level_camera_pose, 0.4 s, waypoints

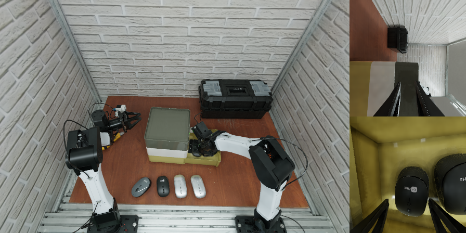R 131 845 465, -16 93 32, 98 19 -6, 75. L -180 696 571, 91 1 42, -1 -100 3, 30. Camera 880, 1 77 64, 100 -1 0
R533711366484593532598519494075 L455674393591501542499400503030

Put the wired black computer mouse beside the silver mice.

R533712365483594530598519495075 L455674393591502542500400503030
